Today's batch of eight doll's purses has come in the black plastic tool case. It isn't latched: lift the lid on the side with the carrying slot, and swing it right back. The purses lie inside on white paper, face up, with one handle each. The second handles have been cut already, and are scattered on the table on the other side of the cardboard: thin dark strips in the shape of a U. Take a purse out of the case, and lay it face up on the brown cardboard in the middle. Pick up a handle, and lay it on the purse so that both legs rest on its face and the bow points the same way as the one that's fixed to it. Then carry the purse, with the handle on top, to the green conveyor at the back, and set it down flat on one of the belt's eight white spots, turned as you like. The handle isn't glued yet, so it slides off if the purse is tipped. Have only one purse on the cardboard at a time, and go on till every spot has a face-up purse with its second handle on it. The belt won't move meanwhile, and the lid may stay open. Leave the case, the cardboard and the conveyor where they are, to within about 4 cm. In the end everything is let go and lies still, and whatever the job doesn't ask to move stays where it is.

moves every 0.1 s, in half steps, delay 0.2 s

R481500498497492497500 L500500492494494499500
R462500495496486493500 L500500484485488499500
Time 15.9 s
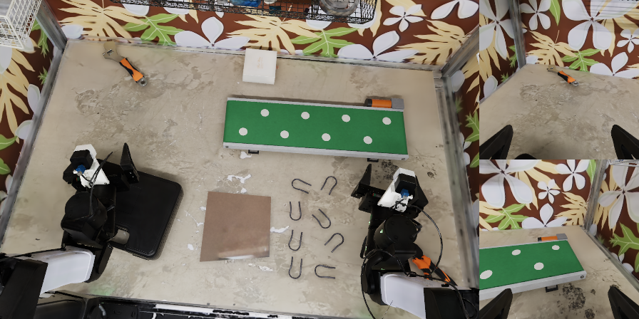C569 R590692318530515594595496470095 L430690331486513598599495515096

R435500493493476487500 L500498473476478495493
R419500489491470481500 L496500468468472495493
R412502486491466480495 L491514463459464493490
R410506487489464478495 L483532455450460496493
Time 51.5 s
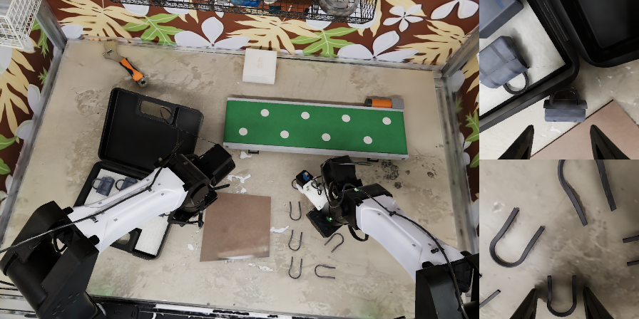C569 R556723298491599509579501561046 L478715302490599505575504566056

L499500504
hold
hold
hold
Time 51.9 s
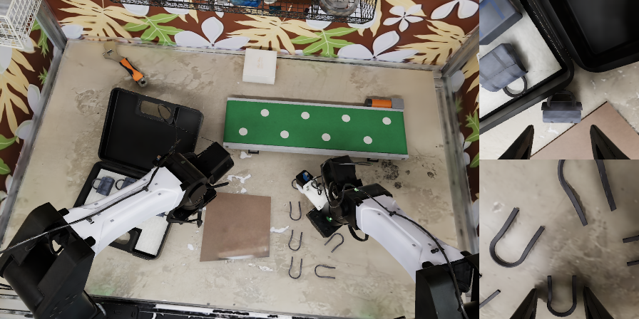C569 R556723298491599509579501561046 L477714304490599507575503566056

hold
L502506500500502502500
L502514500
L502522500503502503500
L501528498
L500524498
L502526500
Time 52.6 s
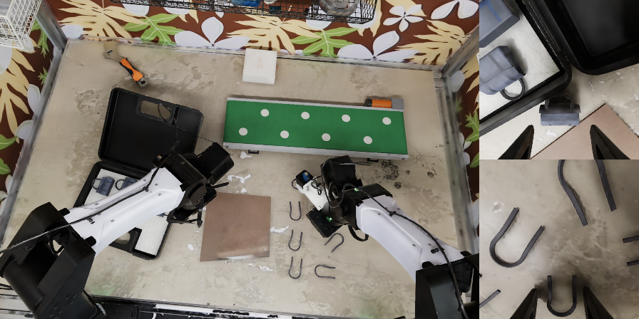C569 R556723298491599509579501561046 L477715304490599509575502566056

L501528498
L501532496
L499534494497502505500
L499536494
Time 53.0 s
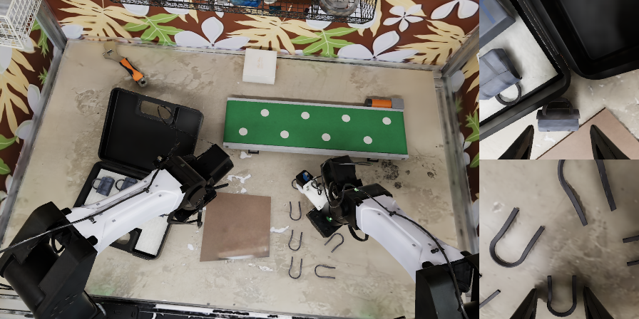C569 R556723298491599509579501561046 L477717305491599510575500566056

L501534494
L501528494
L501522496
L501518494
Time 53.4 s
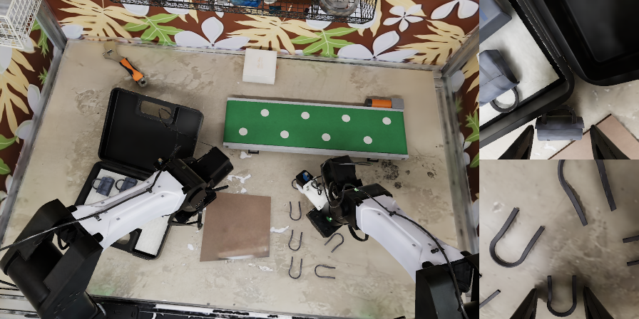C569 R556723298491599509579501561046 L477720305490599510575500566056

L501518494495502503500
L500518492495502503500
L500518492495502503500
L500514492
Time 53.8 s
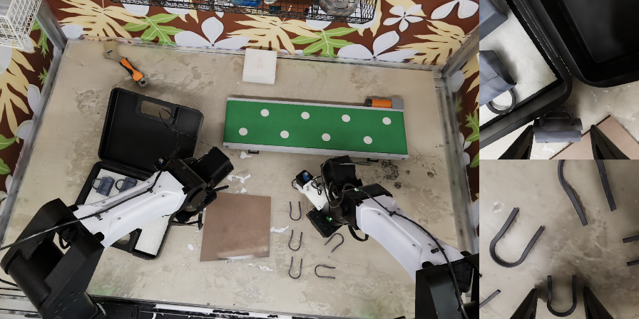C569 R556723298491599509579501561046 L477720305491599511576500566056

L501508494
L501504496
hold
hold
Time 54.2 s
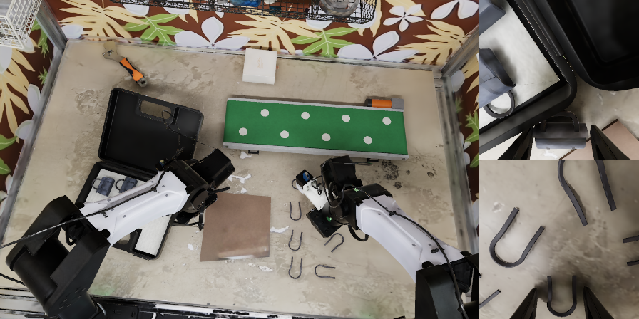C569 R556723298491599509579501561046 L477722304489599509576502565056

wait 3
L500500498500498500493
L500500500500500500493
L500500500500500500486
L500498500500498500486
L500498500500498500490
L500498500500498500491
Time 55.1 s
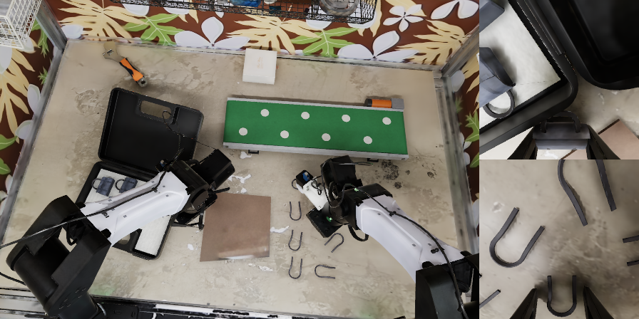C569 R556723298491599509579501561046 L477722304489599509576503565045

L501482496501500504493
L502464491501502506493
L507462496508508508490
L512462507517512510490
